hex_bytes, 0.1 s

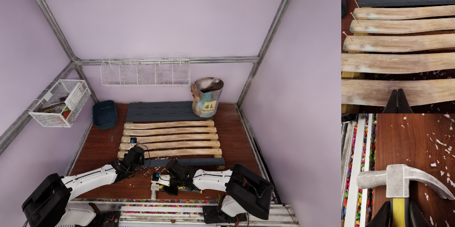R -62 847 213, -65 76 -5, 7 12 99, 24. L -210 798 384, -2 67 74, 100 1 1, 0. Camera 878, -2 76 65, 100 2 0

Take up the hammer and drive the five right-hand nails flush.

7DE84F71176383B782FFF800800800800800800FFF
